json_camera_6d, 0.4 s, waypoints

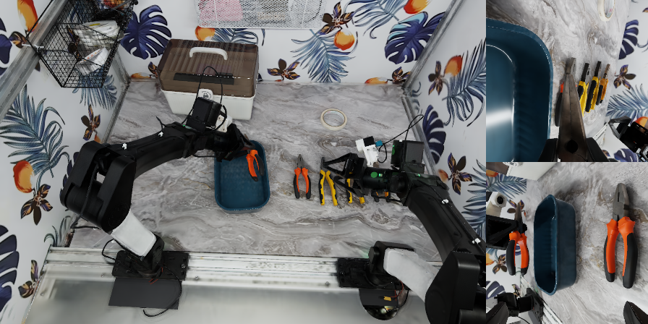R 248 30 795, -76 -11 64, 53 45 72, 88. L 16 -41 855, 76 14 63, 59 -56 -58, 18. Camera 834, -1 -54 -84
{"right": {"position": [0.248, 0.030, 0.795], "rotation": [0.367, -0.884, 0.288, 0.530, 0.454, 0.716], "gripper": 0.088}, "left": {"position": [0.016, -0.041, 0.855], "rotation": [-0.277, -0.816, 0.508, 0.587, -0.562, -0.583], "gripper": 0.018}}

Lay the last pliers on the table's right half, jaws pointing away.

{"right": {"position": [0.161, 0.002, 0.764], "rotation": [0.392, -0.773, 0.498, 0.030, 0.552, 0.833], "gripper": 0.093}, "left": {"position": [0.051, -0.072, 0.822], "rotation": [-0.212, -0.799, 0.562, 0.124, -0.593, -0.796], "gripper": 0.000}}
